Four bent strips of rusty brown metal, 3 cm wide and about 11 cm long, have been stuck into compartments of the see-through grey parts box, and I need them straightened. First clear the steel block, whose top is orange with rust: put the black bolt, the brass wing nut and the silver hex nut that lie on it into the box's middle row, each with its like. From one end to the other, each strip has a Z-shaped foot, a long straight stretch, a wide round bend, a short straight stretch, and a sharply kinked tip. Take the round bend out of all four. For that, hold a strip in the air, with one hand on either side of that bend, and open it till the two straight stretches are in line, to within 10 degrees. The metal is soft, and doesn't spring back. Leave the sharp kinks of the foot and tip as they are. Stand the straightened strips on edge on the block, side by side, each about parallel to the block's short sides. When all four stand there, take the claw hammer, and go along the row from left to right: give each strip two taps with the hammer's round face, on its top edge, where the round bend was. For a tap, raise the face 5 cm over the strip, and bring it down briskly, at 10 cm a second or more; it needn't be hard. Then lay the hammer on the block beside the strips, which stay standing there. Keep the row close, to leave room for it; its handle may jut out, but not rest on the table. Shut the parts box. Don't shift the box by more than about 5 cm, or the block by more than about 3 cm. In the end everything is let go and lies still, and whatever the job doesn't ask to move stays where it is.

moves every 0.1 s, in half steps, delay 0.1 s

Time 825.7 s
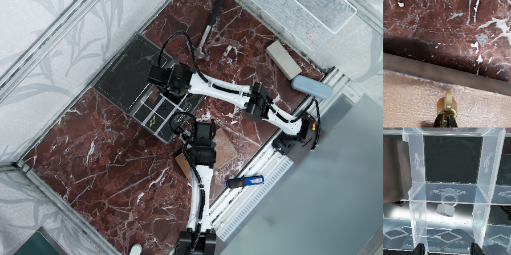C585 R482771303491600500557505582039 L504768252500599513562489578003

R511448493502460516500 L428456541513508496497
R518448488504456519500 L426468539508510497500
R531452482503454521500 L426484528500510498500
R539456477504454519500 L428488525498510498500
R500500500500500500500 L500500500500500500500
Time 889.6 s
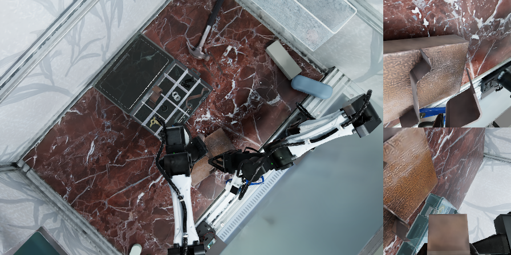C585 R514752239414551499450415482029 L509753251548585522565449555003

R504512501495496495490 L508496499502516498497
R506512503494498497490 L508496501502514498497
R506512503 L508496501502514498497
R506512501 L508496499500510498497
R504510501 L504496497501506496497
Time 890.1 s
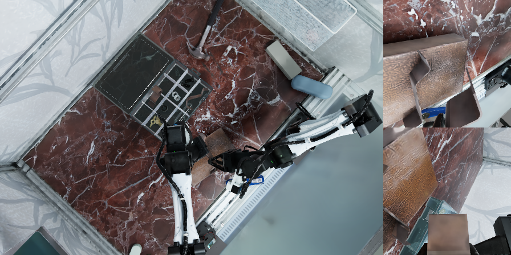C585 R514753239414551494450415484029 L509753252548585520570449550003

R504508501 L503494494
R504508501 L503494496
R504508503 L502494498
R504508503 L504494501
R504508503 L504494501
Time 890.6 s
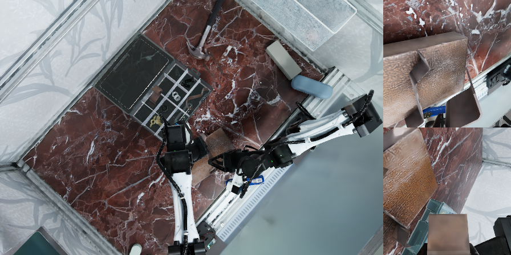C585 R514753239414551493451414485029 L509753251549585519571449548003

R504508503 L502494500
R504508503 L502494500
R504508503 L502496500
R504508503 L504494501
R504508503503500496520 L504496501
R504508503503500496520 L504496501
R504508503503500496518 L504496501
R498496500 L488508502499498510497
R498496500 L484510502498498512497
R498496500 L482510502498498514497
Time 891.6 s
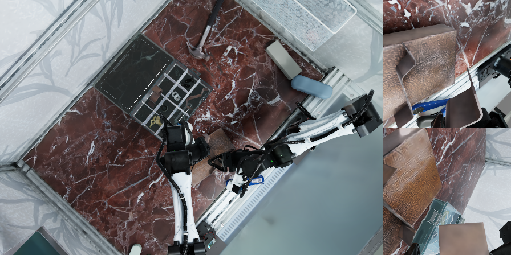C585 R515754239415552493449415485049 L512751251555581519568443547003

R498496500 L482510502498498512497
R508492501 L484512500498498512497
R520488501 L484512500498498512497
R531480510499500496500 L463518503499498510497
R540472521493502495500 L439524504499498510497
R520480545483506492500 L422536492499498510497
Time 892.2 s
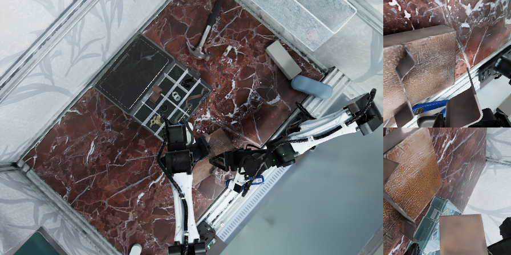C585 R517752240415552494449415485049 L512751251554582519569444546003

R500492563474508486500 L414550476499498508497
R485494549473506490500 L439550474497502506497
R471478534466502497500 L483550463495508505497
R458466527463498503500 L509540463499510506497
R451456532463500507500 L517536462501508504497
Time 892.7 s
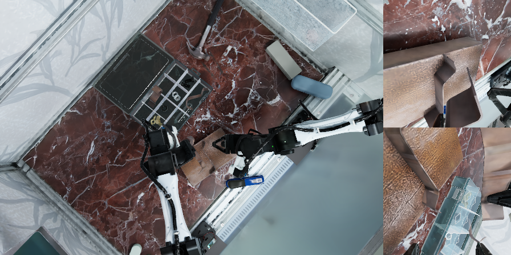C585 R520757254423563498437423497049 L499755249551584521568446550003

R443446535462500511500 L516524472503508508497
R439442534462498513500 L508518485505508511497
R436444538462498513500 L505520491504508513497
R436448544462498513500 L503524490500506514497
R436448544462496513500 L501524490498506516497
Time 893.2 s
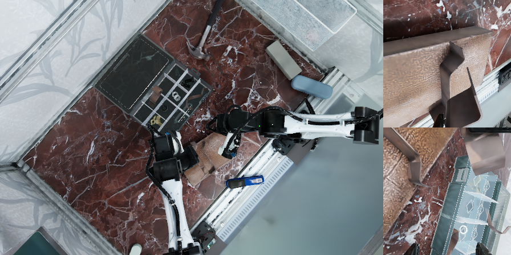C585 R515759269428569494431430519049 L501757244549585519571449548003

R431448549464496513500 L499520494498506518497
R442446529472492516500 L499518494498504514497
R442450529472492514500 L497514496496502518497
R439452534470492514500 L497512496495500520497
R431456551468494512500 L496510497493500521497
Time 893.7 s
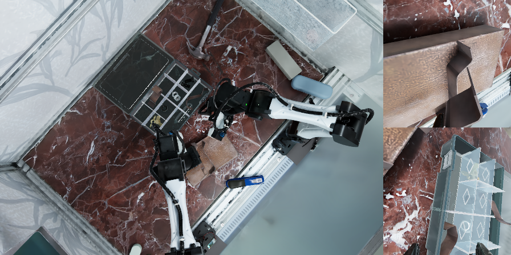C585 R507759281431570483429441539049 L502759243542590516577456547003

R440458542474494513500 L496508497496500518497
R441460536474492513500 L492506497493498521497
R439462536472490512500 L493510495491496525497
R429466549468492512500 L493510495488494527497
R442468539474494513500 L495512495489494523497
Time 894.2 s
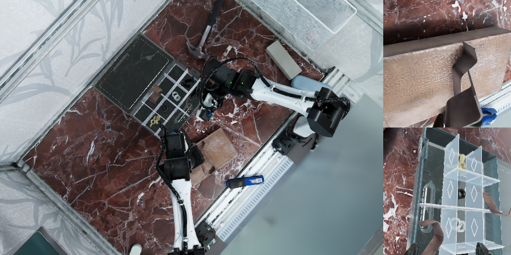C585 R498760294433569473429452551049 L502759243531594513582466547003

R441472534474492513500 L491514495487492524497
R435472532470490512500 L489518492484492528497
R421472544466492512500 L491520495482492532497
R441476536472494510500 L491524495482492526497
R446480527469494508500 L489528492480492526497
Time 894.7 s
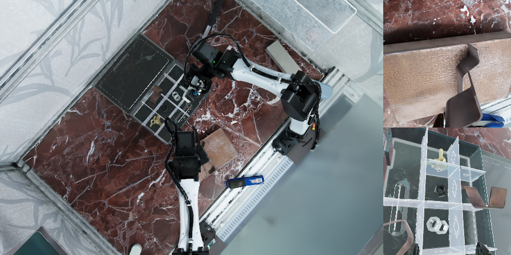C585 R487762305434565463429462559049 L503757243518598510584480550003

R445478519468492510500 L487526490481492524497
R437478522468492512500 L489524492483492524497
R447484519470494510500 L491524493483494522497
R467478506479494509500 L491526493486494516497
R469472502476494511500 L491526493488496515497
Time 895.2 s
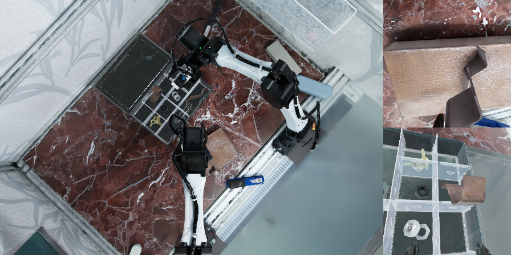C585 R479765312435561454428473564049 L503757243508600504584491553003

R470468500476492511500 L491524493490496511497
R465470505474492513500 L493524495490498511497
R471478504474494511500 L494524497491498509497
R476480499475494509500 L494524497491498509497
R476476497476494511500 L496520497493500507497
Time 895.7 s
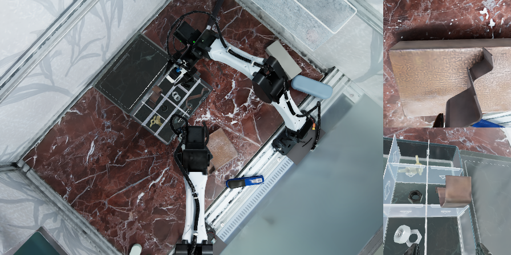C585 R475766315437556446428482566049 L502758243504600501583496555003

R478470495482494512500 L496512497495500505497
R480470495474494513500 L498504498
R482468496464492511500
R482470498466494514500
R489476494470494512500
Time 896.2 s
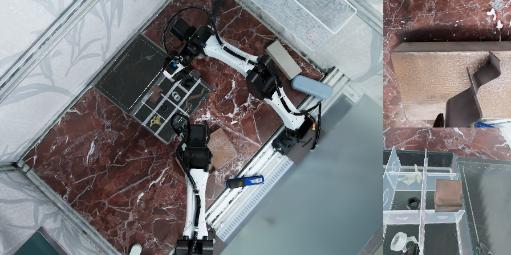C585 R472766316437549439427490567049 L501760243501600499583500555003

R495474489478494511500
R489466490486494514500
R489466492490496515500
R489468492492496515500
R489470494494496515500
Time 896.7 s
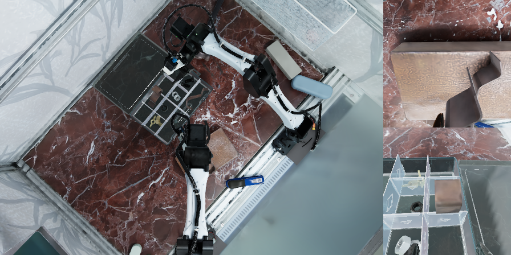C585 R472767315438545435427497568049 L501760243501600499583500555003

R489472494494496515500
R488474496496496514500
R490480499496496512500
R492488499499498508500
hold
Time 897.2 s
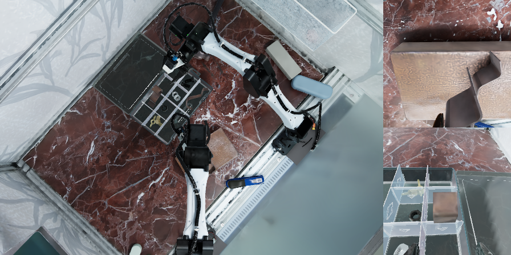C585 R471763315437540434426494567049 L501760243501600499583500555003

R501506496
R502508498
R502508498
hold
hold
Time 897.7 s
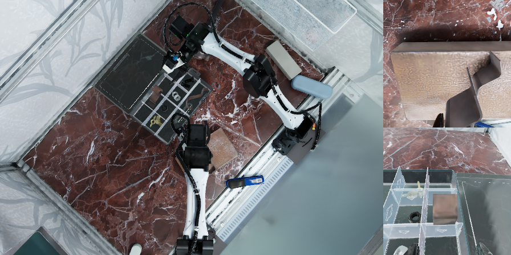C585 R470763315436538433426494567049 L501760243501600499583500555003

hold
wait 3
R495504493499500494500 L503512504
R488510486498500488500 L505522507498500498497
R479520477496500485500 L505536509
R472530468496500483500 L505544507
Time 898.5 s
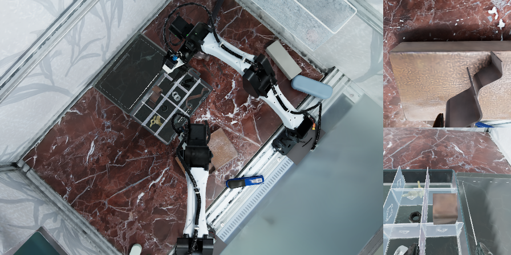C585 R470763315437538433426495567049 L502761243501600498583501555003

R476534469496500483500 L505538507
R475534474500502488500 L505534507
R478530483501502492500 L503528508
R480528487503504494500 L503528506
R483520490 L503522506
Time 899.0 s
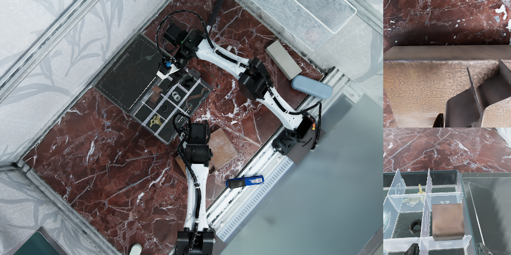C585 R466767309439540431425501566049 L502768243501600496584501555003

R485518490 L503522504
R483506490 L502522502
R483502490 L502524500
R485502488 L502524500
R485498490504500499500 L502520502
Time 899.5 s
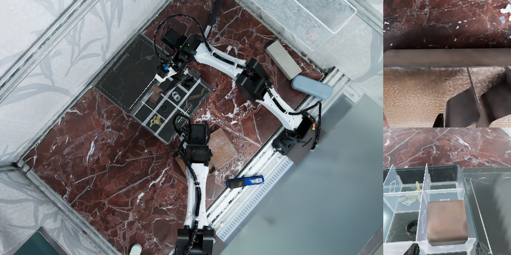C585 R465772308440540431426503567049 L502771243501600496584501555003

R489492492 L501514504
R490490497 L503508504
R492492499 L501508504
R492492499 L502508502
R492492499 L502508500
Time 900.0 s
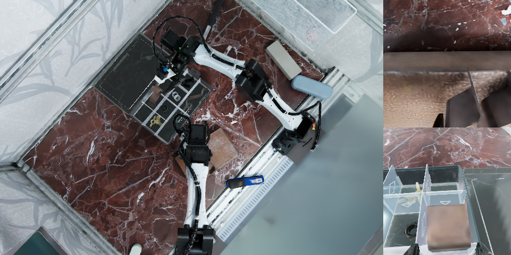C585 R464772307440541431425503566049 L502772243501600497584501555003

R492494497 L502506500
R496498497
hold
hold
hold
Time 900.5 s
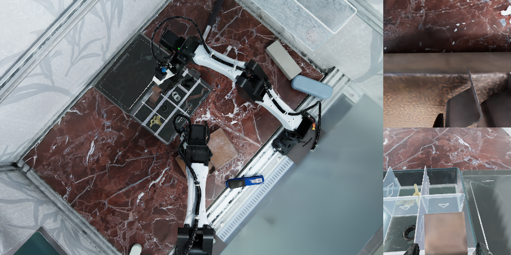C585 R463771306440542432425502567049 L502773243502600498583500555003

hold
hold
R500500502500500502460 L500500498498500502514
R500500500500500500460 L500500498498500502510
R500500500500500500471 L500500498498500502507
R500500502500500502472
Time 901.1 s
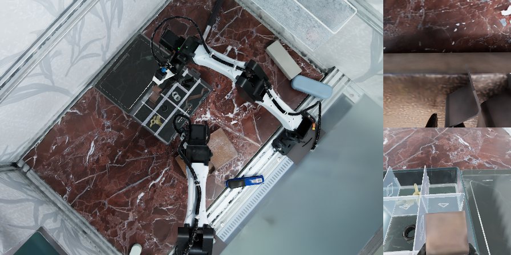C585 R463771306440542432426502567029 L503773243502600497583500555013

R500500500500500502472
R500500500500500502472 L498498502
L498498502
R504490501500502500490 L498486500
R506480501498502498490 L498474500
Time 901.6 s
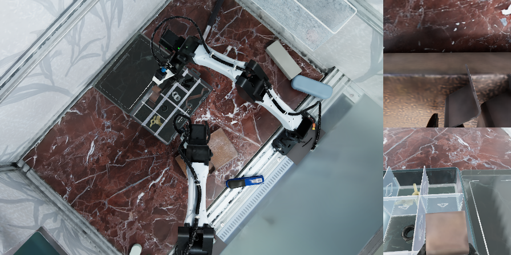C585 R463771306440542432426501567029 L503774243502600497583500555013

R512448504501506494490 L498450500
R518418504503508492490 L498430500500500500500
R521390507507512493490 L500430500501498494500
R521366509508512497490 L501438496502494488500
R515382508510508501490 L501462490500494488500
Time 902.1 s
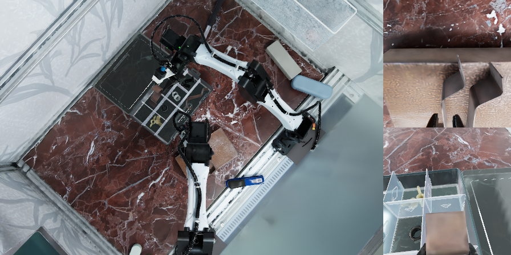C585 R465766306440545434428506569029 L503765245502600498583500555013

R524398501514506502490 L504474488501488476517
R533418492516504500490 L503478496505480464517
R558434475525500497490 L502478500508476459509
R571436465534496501490 L506478499508476459500
R572444461538494505490 L512480498507480463500
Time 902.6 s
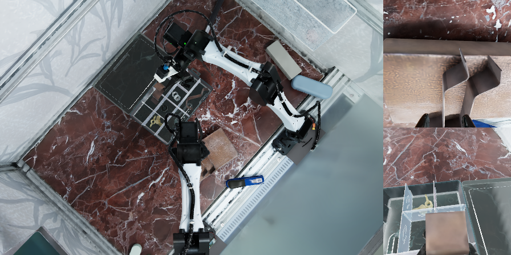C585 R470753305439551439430502571029 L502764244516599497577489563029

R568452457541490508490 L516478500507480463500
R565462452543488510490 L516478502507478465500
R567472452545488508490 L512478504507478465500
R546476470535492509490 L512478504508484473500
R546474472537492511490 L513474506506482473500
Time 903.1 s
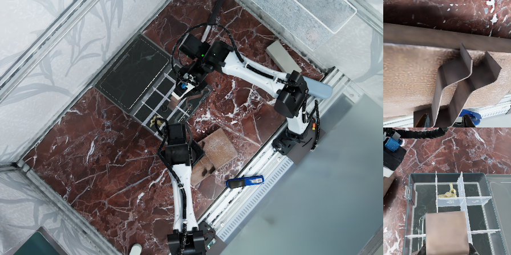C585 R485747295444563447426490566029 L503763243534594499565477573029

R550480470539492511490 L517472508504482470500
R566484456541490508490 L519470511503478466500
R544476470535490509490 L513474510504482472500
R542476471537492511490 L514472514502482472500
R548488470537492509490 L518472519500480472500
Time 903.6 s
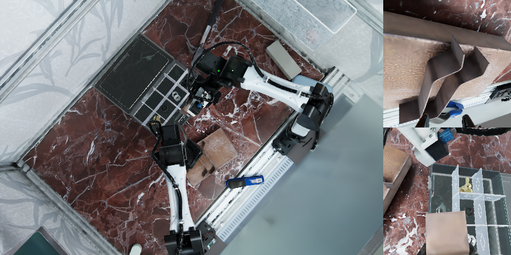C585 R496745287445571456423477559029 L504761244546589503553470579029

R566500456540492505490 L519468523498476467500
R544488470533492508490 L516474518497482473500
R540486475535494511490 L514474518496480471500
R544494474537496509490 L513472520494478469500
R560506460541494508490 L515468524492476467500
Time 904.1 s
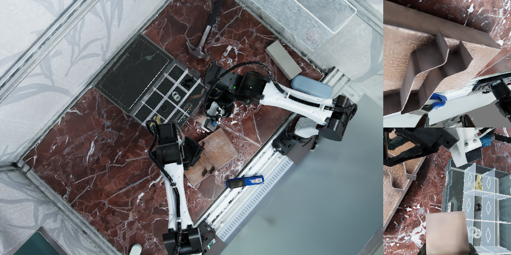C585 R507745279446577466420466550029 L506759247556583506541466585029

R542496471533496508490 L511472520494480471500
R537494477535496511490 L515470520494480471500
R535500476535498511490 L517468520492480469500
R552512460539496507490 L519464527490476466500
R536502475531500508490 L513470522492480471500
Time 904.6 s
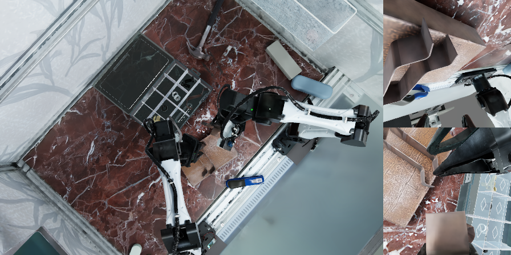C585 R519747268447582477417457537029 L508756251565575509527466590029

R531498480533502512490 L517468522490480470500
R529504480535504511490 L519464525488478470500
R532510474535502511490 L519464527490478470500
R525502481537502513490 L526460530492482473500
R515498496538506515490 L530460532493486475500
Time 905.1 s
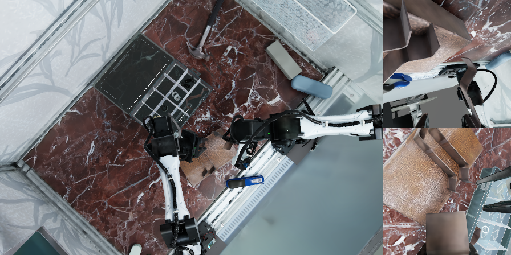C585 R529749258447584489416450521029 L510753255572568512512470595029

R508498499536506515490 L532460535495488479500
R499494508528508514490 L529466522496492481500
R492490517526508514490 L528470516496494483500
R487488520526506514490 L524472515500496486500
R490488517526502514490 L522474517502498488500
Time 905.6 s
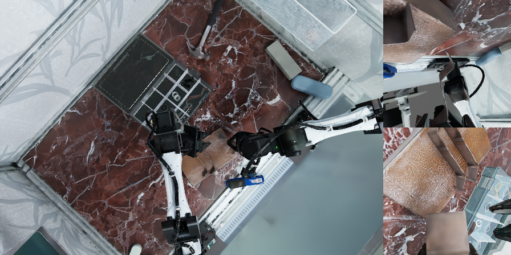C585 R532751255445583500417445510029 L513750260575565514505473596029

R490490515526500514490 L522474515502498488500
R490490515526500514490 L522474515502498488500
R488488513534496515490 L518476513502498488500
R486486512542494518490 L517478510503500490500
R486486512538496517490 L515480508503500490500
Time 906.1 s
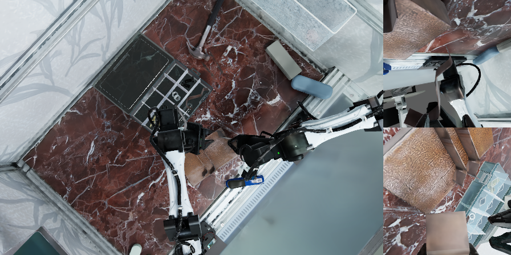C585 R533751255442581510419442499029 L516748262575565515504473596029

R486488514532498514490 L513482506503500490500
R484488516522502513490 L509484505501500490500
R484488514517502512490 L507484505503500490500
R486490512511502510490 L507484505503500490500
R487490510509502509490 L508484503503500490500
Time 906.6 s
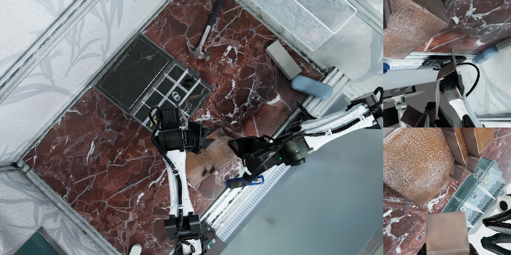C585 R533750256439577518421440489029 L516748263575564514504473596029

R487490510509502509490 L508484503503500490500
R489492509507502507490 L506488503503500492500
R493494505505502505490 L502492502
R496496501 L500494502
hold
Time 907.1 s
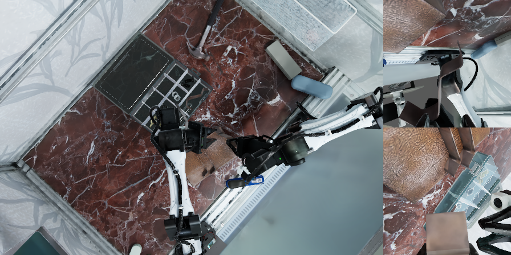C585 R531749257436574521423437487029 L518746263578561515503472596029

hold
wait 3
L506508497502502498500
L515514496504504497500
L529526494507506495500
L539530493511508493500
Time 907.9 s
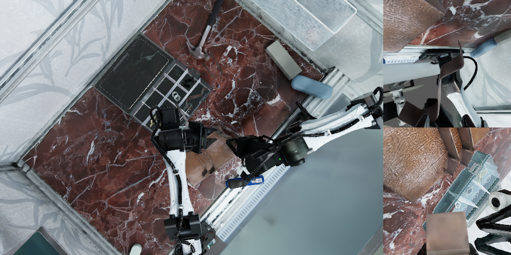C585 R531749257436574522423437487029 L518747263579560515503472596029

L547524498511508495500
L544510504513504496500
L529494508514502498500
L522492505510500499500
L520490505510498499500
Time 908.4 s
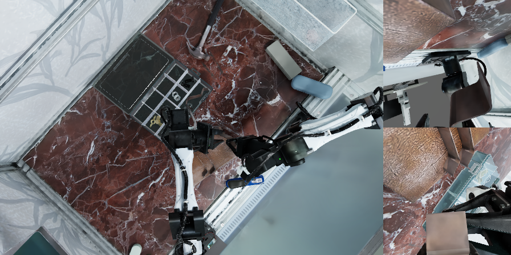C585 R531749257436574522423437487029 L525755262581557512506471596029

L518490500508498499500
L514488498506500499500
L508484499506500501500
L504482499506500501470
L504482499506500501470
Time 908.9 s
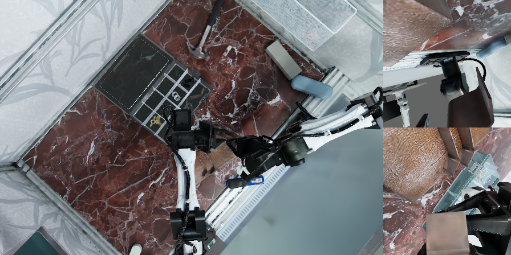C585 R531749257436574522423437487029 L527756263581557513506470595029

L504482499506500501489
L504482499
L504484497
L504484497
R502504500496496497490 L504486499506502499498
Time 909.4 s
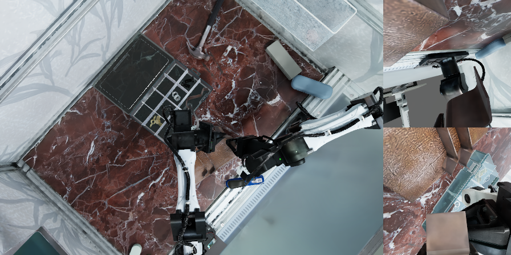C585 R531749257436573522424437487029 L527755263580558514505469595002

R502504500494496497490 L504488501510506499498
R504506499486490496490 L504488503518512500498
R504506499480486495490 L503488504526518501498
R504506499474482495490 L505488507536526503498
R506508497471478492490 L505488509542530504498
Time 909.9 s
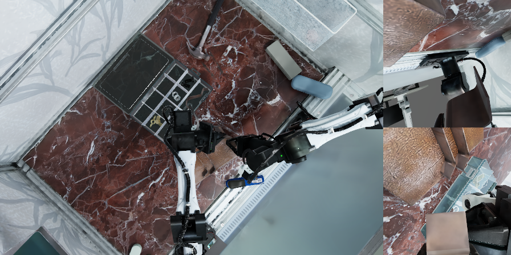C585 R531748256435575514424437488029 L527754263580558515508464593002

R506508499469478494490 L505486511546532504498
R506510497469478492490 L505488511546534504498
R506510497469478492490 L505490509546534504498
R508512499469480492490 L505492509544534504498
R508514499475484493490 L507494507534530501498
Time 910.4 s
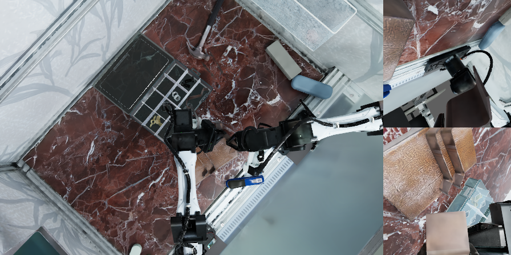C585 R531747256437577489424436489029 L527752264579559517524444579002

R510512501481490493490 L505494507528524500498
R510514501489496492490 L505498505517518496498
R510516503495500493490 L506502503511514493498
R507518507499502494490 L503502504507510493498
R507518509499504494490 L503504504503508492498
